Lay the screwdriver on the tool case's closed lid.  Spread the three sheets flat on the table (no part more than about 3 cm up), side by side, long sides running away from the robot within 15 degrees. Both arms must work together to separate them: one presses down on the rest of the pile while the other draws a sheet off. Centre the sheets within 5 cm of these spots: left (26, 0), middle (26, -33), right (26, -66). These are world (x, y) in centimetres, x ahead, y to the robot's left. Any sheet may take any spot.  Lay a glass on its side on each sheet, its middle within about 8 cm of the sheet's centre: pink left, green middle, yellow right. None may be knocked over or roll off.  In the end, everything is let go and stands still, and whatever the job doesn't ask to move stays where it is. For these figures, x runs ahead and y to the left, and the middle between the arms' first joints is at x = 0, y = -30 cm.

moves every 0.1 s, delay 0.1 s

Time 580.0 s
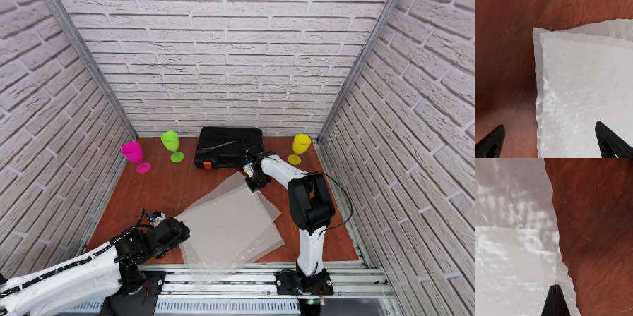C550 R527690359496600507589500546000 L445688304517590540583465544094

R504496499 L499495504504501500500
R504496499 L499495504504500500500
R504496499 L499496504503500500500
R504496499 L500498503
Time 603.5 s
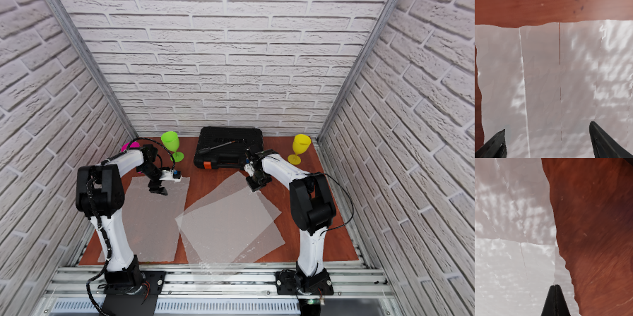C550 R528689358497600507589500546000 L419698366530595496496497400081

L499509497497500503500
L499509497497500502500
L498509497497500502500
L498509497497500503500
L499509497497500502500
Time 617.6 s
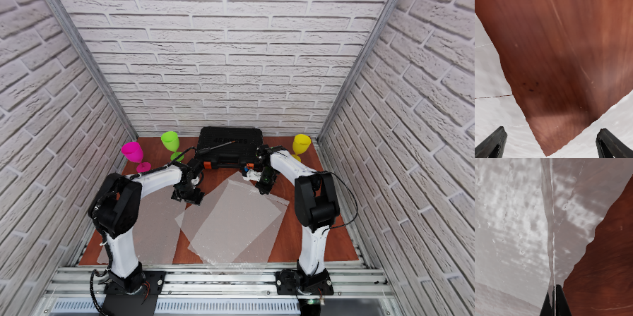C550 R530687355490599487544516589002 L449698346495600497597504476089

R483503518490470497499 L501509499
R492504517491470498499 L501509499
R508506520498472499499 L501509499
R519509526504474501499 L501509499
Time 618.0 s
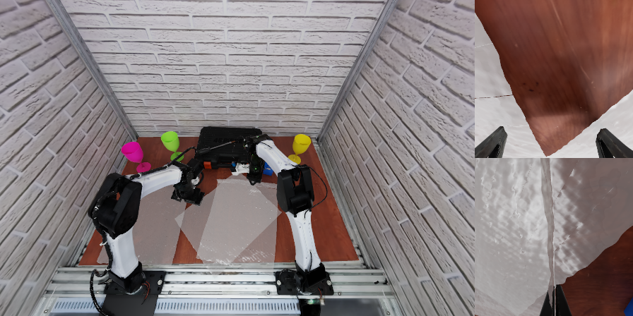C550 R523687366493599485516516597002 L449698346496600497597504476089

R537510524507480501499 L501509499
R551510529511485501499 L501509499
R565510517508491499499 L501509499
R571502505505494498499 L501509499
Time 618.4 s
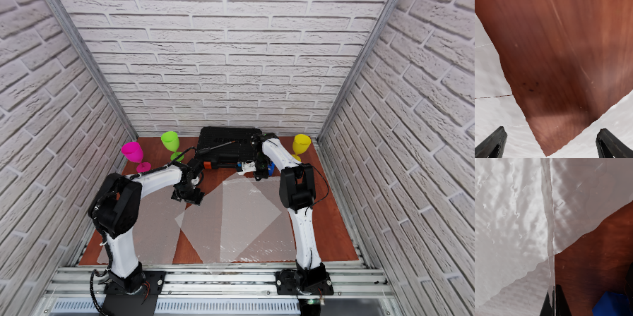C550 R536692371492599488501512599002 L449698346496600497597504476089

R571492499503495498499 L501509499
R571490495502496499499 L501509499
R568494492499496500499 L501509499
R564499489497496502499 L501509499
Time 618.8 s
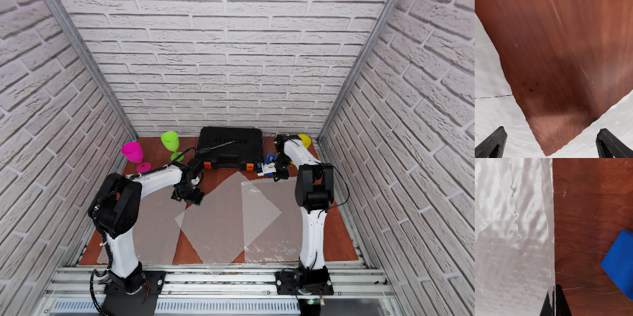C550 R559690370492599490500510600002 L449698346496600497597504476089

R558503490496496504499 L501509499
R552506487493497506499 L501509499
R543510487492498506499 L501509499
R536514490491499506499 L501509499
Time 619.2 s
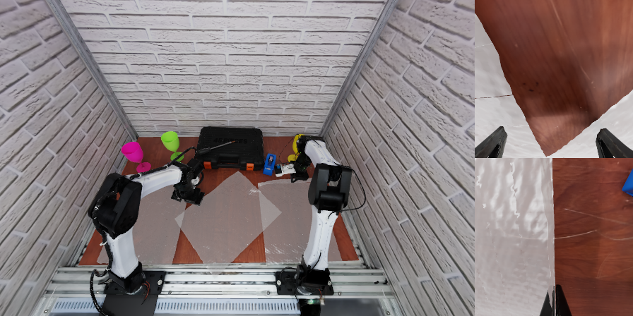C550 R579690368489599490500510599002 L449698346496600497597504476089

R525517493491500505499 L501509499
R518517496492501503499 L501509499
R509512498495502502537 L501504499501500500500
R505509500497503501537 L501499499502500499500
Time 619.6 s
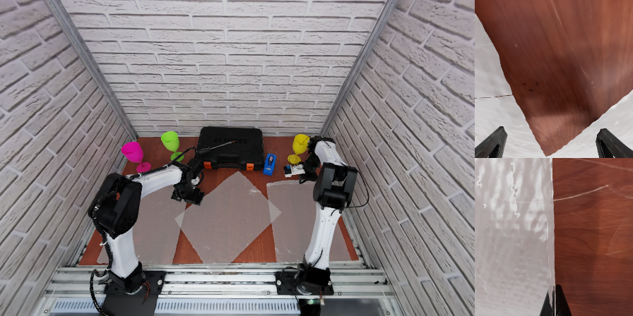C550 R586693369487598487500513599008 L449698346496600497597504476089

R500496490491503502524 L501487499505500497500
R498485482486503503500 L501474500509500496500
R502477504502502501495 L501468500510500495500
R505475525519501500495 L501463501511500495500
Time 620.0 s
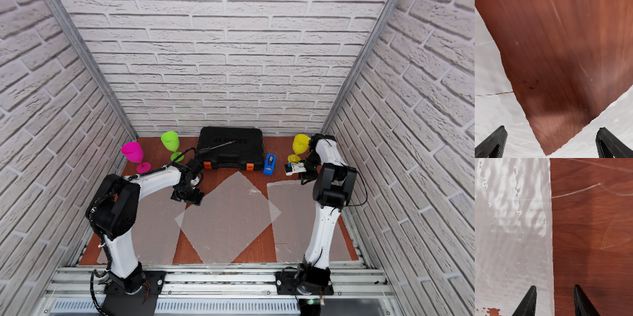C550 R586689370486598487500513599036 L449696345497600500597503475089

R510479538534500497500 L500470502509499496500
R515474548545500494500 L499481500505499498500
R515473539544500494500 L499488499503499499500
R513474531541499495500 L499490498
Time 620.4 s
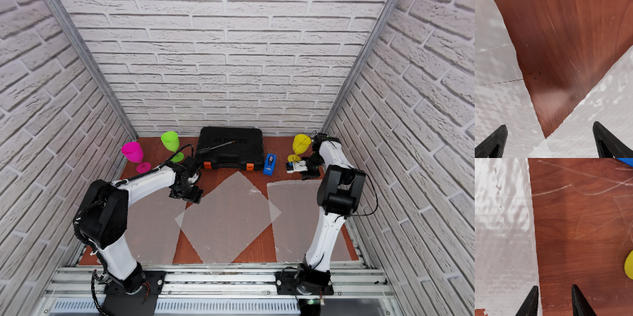C550 R588684375490598517500483599033 L449691346500600506597501476089

R509479518536499496500 L499490498
R507481509532499497500 L499490498
R506479506532499497495 L499490499
R506476506532498497495 L499492500
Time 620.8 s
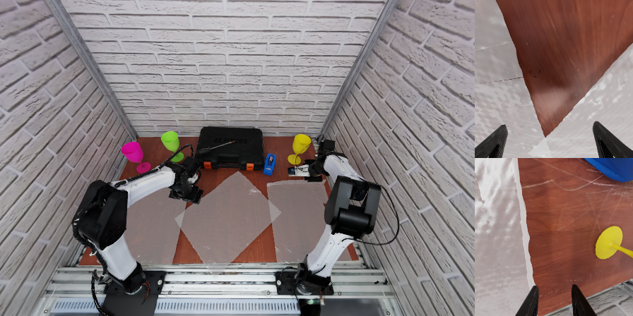C550 R588682373493590542498457590031 L449690346501600507597501476089

R504488499524499499500 L499495499
R502499494516500501500 L499500498
R499525482498501504500 L499501498
R495545471482502507500 L499501499
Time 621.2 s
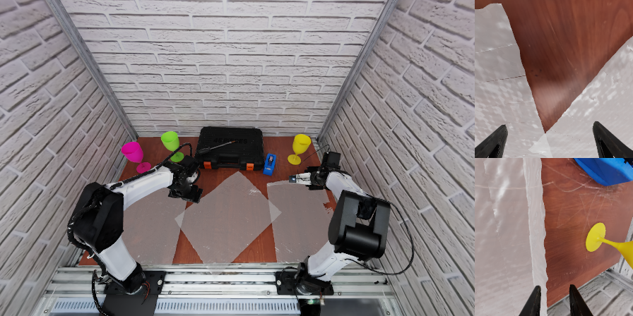C550 R588683367492584554498446584028 L449689346501600508597501476089

R497542478482502507500
R498540484484502506500
R501527492489502504500
R503519498493502503500
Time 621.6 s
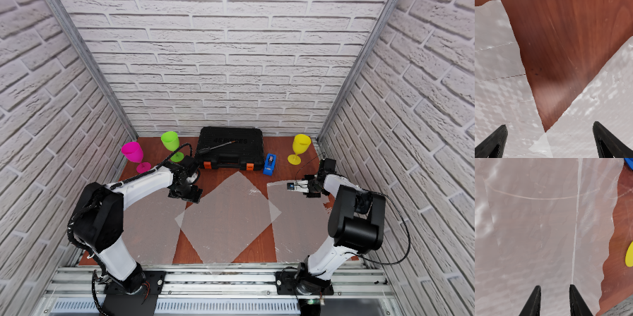C550 R586694361487591540500460591028 L449689346501600508597501476089

R503515501495502502500
R504513503496502502500
R504509503497502501500
R504508502498502501500
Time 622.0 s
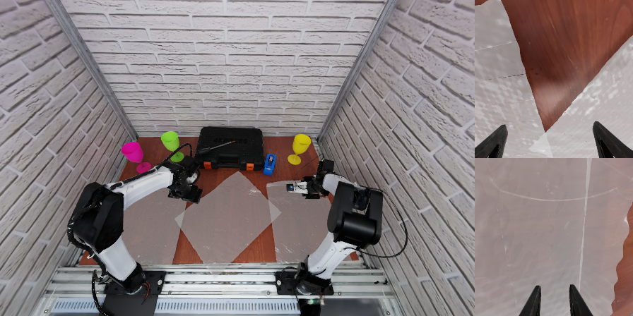C550 R586697360486592537501462593028 L449689345501600508597501476089

R504508502498502501500
R504508502498502501500
R504506503499502501516
R504504503500502500516
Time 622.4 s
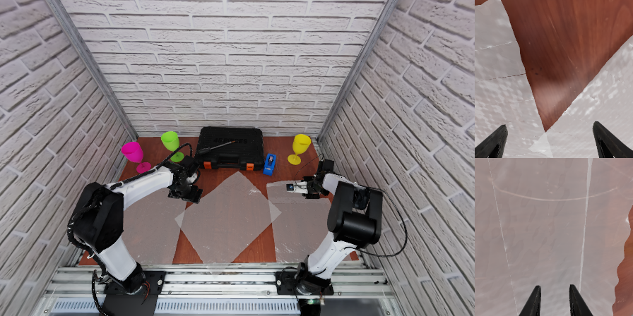C550 R586696361486591538501462592035 L449689345501600508597501476089

R504504501499502500525
R504504497498502500517
R502509486487503500515
R501515474476503501507
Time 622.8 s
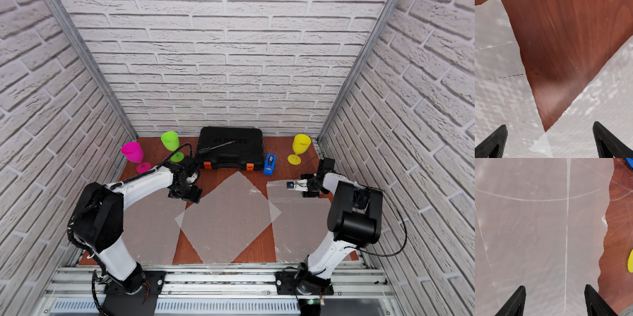C550 R586695364485590541500458591062 L449689345501600508597501476089

R501516474470503501510
R500515477468503501507
R499515477467503500509
R498514476467502499506
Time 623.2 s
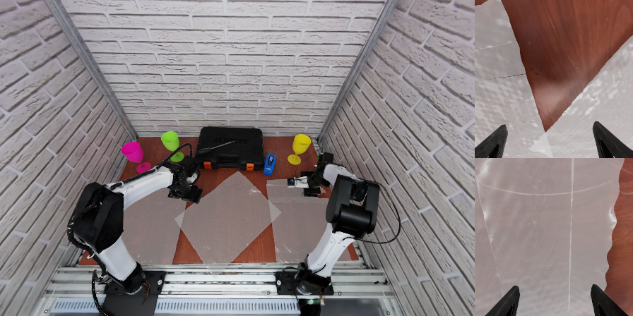C550 R587696364485596525501475597073 L449689345501600508597501476089

R498513474467502499508
R498512473467502500505
R500511482478502500500
R501509491489502499500
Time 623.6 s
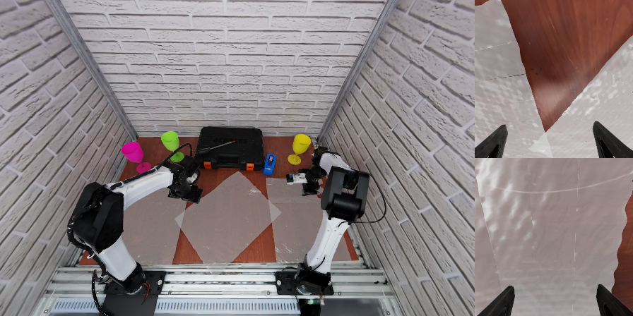C550 R587698364485599501501499600081 L449689346501600508597501476089

R501507491494502499500
R501507492494502499500
R501507491494501499500
R501507492494501499500
R501507492494501499500
R501507492494501499500
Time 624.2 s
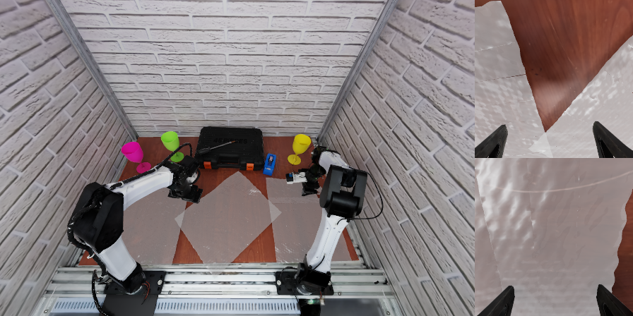C550 R587698364485599500502500600081 L449689346501600508597501476089

R501507492495501499500
R500507492495501499500
R500506492496501499500
R500506492496501499500
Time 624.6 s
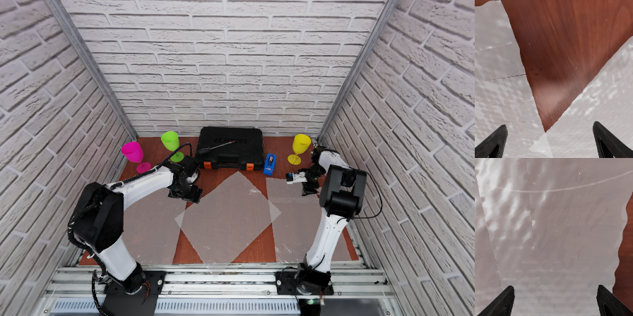C550 R587698364485599500502501600081 L449689346501600508597501476089

R500506492496501500500
R500506493496501500500
R500506493496501500500
R499506493497501500500
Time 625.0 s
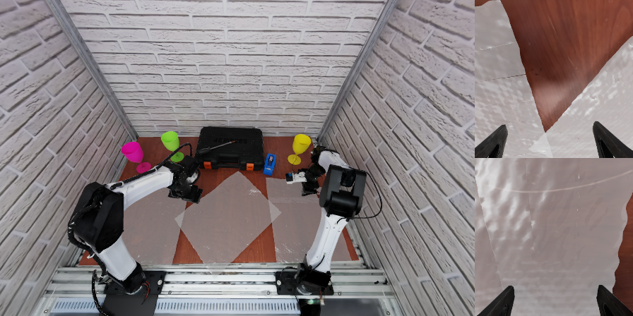C550 R587698364485599499502501600081 L449689346501600508597501476089

R500506493497500500500
R500506493497500500500
R500506493497500500500
R500506493497500500500
R500501493 L493500503500501500500
R500496493499500499500 L485500507
R495483498505505499500 L467501515499502500500
R491470503510509499500 L451501522
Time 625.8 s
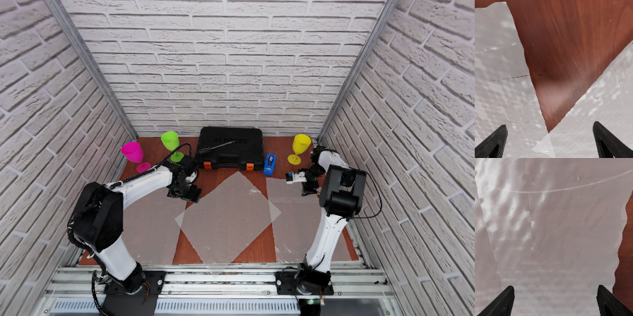C550 R587698364486599500503501600081 L445689348501600508597501477089

R471461517518525504505 L441502524499500500500
R452452536528538509505 L439502521499500500500
R430446549535547516507 L453501513499499500500
R417442555540551524505 L467501508499498499500
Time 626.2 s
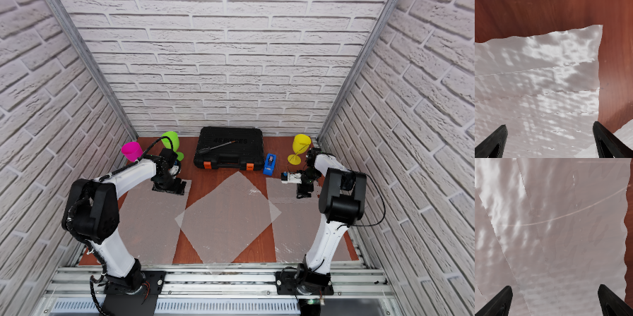C550 R576695362488599509531495595088 L425689356500600508599501484089

R411445547537549532505 L485500502499499499500
R410448538533546537500 L496500500499499499500
R411450531528540539500
R412450526525536539500
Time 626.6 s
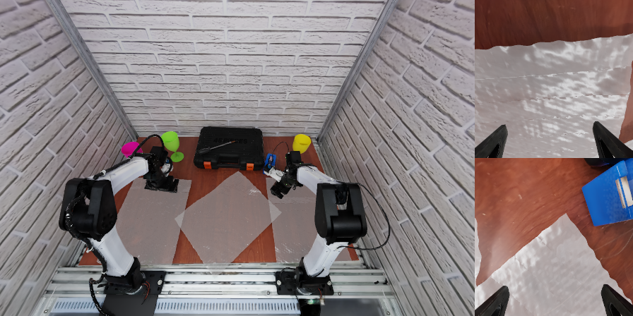C550 R549693363479592534571490570092 L421689357499600507599502486089

R431460514518523529500 L502500499
R449470502511512519500 L502501499
R474475498508501509500 L501500499
R488479496506494503500
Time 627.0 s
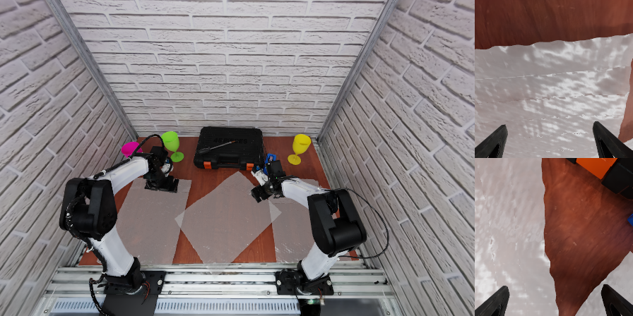C550 R532694358472588537583503556092 L421689357500600507599501486089

R493474504508493503500
R492471510511494504500
R491468515513495505500
R489467518514495505500
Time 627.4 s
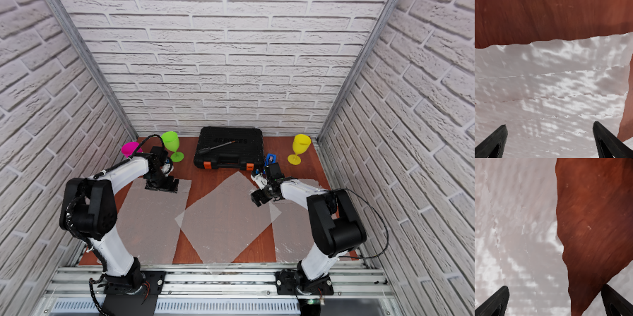C550 R533696354473591532582504557092 L421689357500600507599501486089

R489467518514495506500
R489466519515496506500
R490468519514496506500
R491476516511497505500
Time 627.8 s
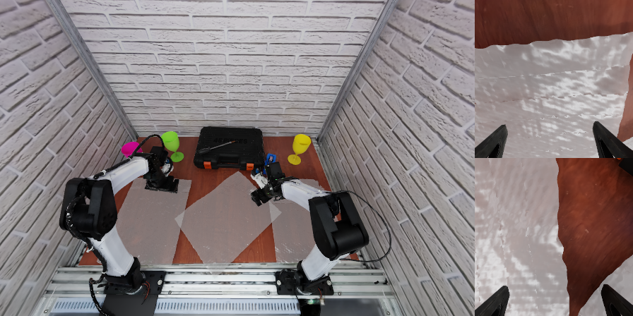C550 R532693355472589536581502559092 L421689357500600507599501486089

R493487511507498503500
R495494507503499502500
R498497504
R499498503
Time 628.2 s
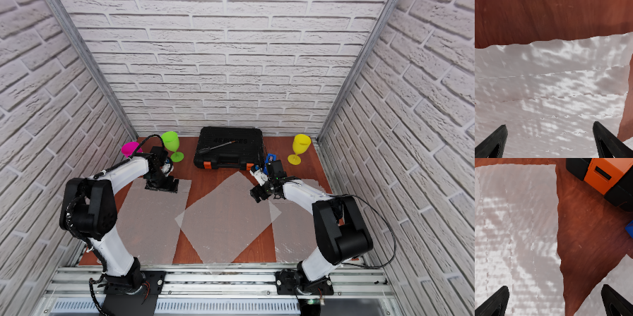C550 R530689358468585541579500561092 L421689357500600507599501486089

R500498502
R500499502
hold
hold
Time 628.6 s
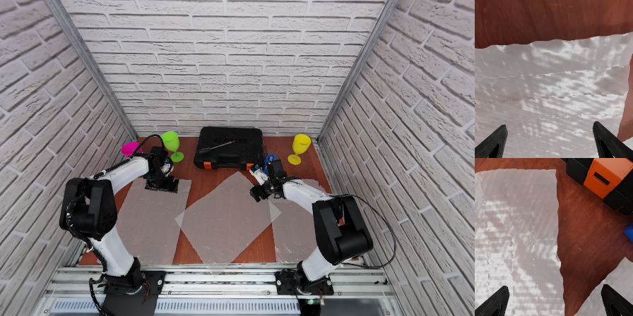C550 R530688359467585542579500561092 L421689357500600507599501486089

hold
hold
R501502499
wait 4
R494508494498498499500 L500506500498500500500
R488515488496496498500 L500513500496500500500
R487523487493496498500 L500519499494500500500
R489531487491496497500 L500524500493500501500
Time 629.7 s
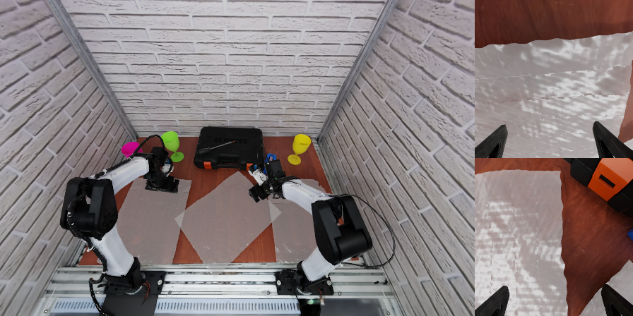C550 R527689357466585540577501564092 L421692357500600504599500486089

R495529492493498497500 L501520501494500500500
R498522496495499498500 L501515502496500500500
R498515499 L500511503
R499513500498500499500 L501511503498500500500
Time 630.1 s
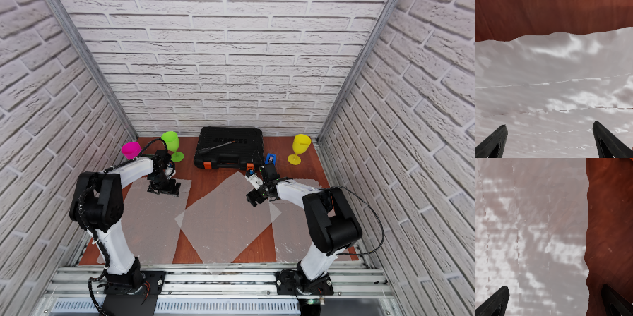C550 R526697355468589533576504565092 L421697356499600498599500486089

R499510499 L501511503498500500500
R500508497 L501511504497500500500
R499506496 L500508504
R498506496498501499500 L500507504
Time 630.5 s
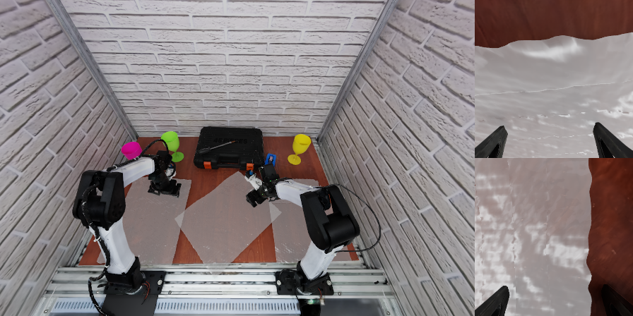C550 R526698355468589532576504565092 L421699356499600495599500486089

R495505494 L501507504
R492505492499503499500 L501507504
R489504489499504499500 L501507504
R487504486500504499500 L501507504
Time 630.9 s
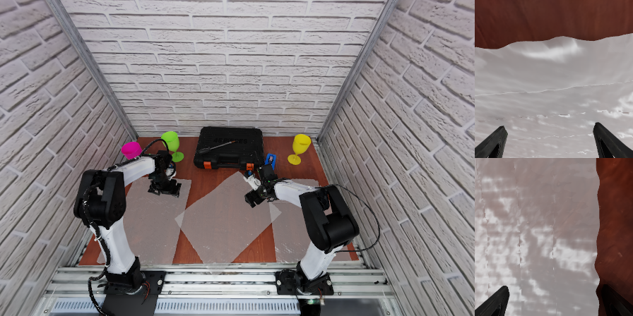C550 R523698355468589532576504564092 L421699356499600494599500486089

R487504482500504499500 L501507504
R487504479499504499500 L501507503
R486504477498503499500 L500507503
R487504477498503499500 L500507503
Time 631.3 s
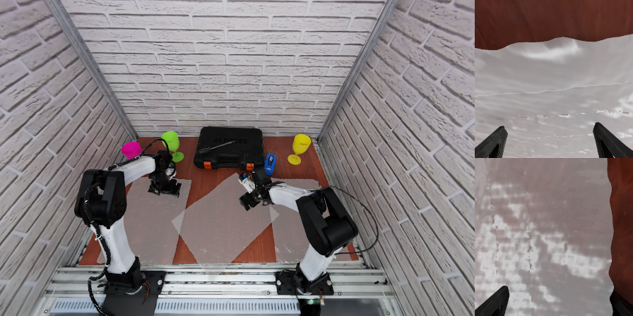C550 R518698351468589534577503564092 L421699356499600494599500486089

R488504477498503499500 L500507503
R489504477498503499500 L501506503
R492505478498501499500 L501506503
R495505480498499499500 L501506503
